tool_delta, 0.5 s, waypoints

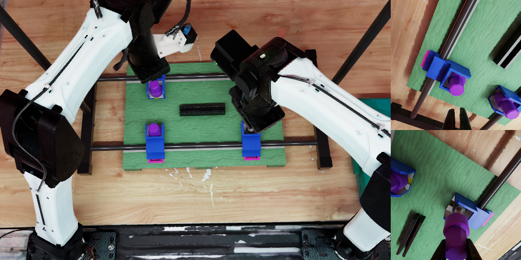R 100 723 271, 3 100 3, 51 1 -86, 21. L -120 714 374, 3 100 2, 50 1 -87, 3. Camera 846, -3 95 32, 100 3 0

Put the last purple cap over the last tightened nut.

R498503512499500500489 L500500500500500500501
